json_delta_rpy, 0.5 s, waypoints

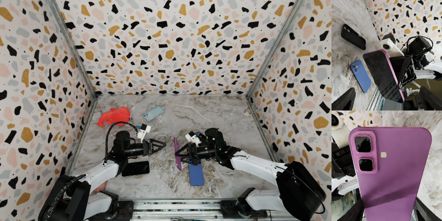R 193 -13 160, -2 94 -35, 2 -35 -94, 71. L 230 74 192, 20 -97 -13, -33 -19 92, 93. Camera -136 61 893, 64 -1 -77, -1 -100 1

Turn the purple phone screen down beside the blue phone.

{"right": {"position": {"x": -9.6, "y": 1.0, "z": -25.5}, "rotation": {"roll": -17.6, "pitch": 0.2, "yaw": -0.2}, "grip": 0.64}, "left": {"position": {"x": -11.1, "y": 47.2, "z": -52.9}, "rotation": {"roll": 24.2, "pitch": -9.9, "yaw": 2.5}, "grip": 1.00}}
